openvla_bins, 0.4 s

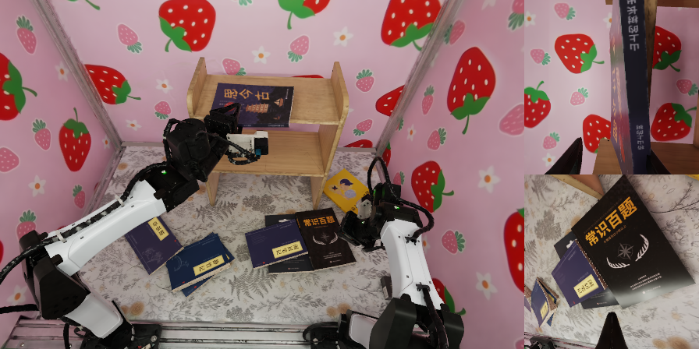R 232 173 793, -34 30 89, 81 57 12, 0. L -61 -144 664, 40 -72 56, 2 63 78, 50. Camera 872, 1 -64 -77

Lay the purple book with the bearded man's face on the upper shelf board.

128 128 128 128 128 128 0 124 140 121 129 128 128 144
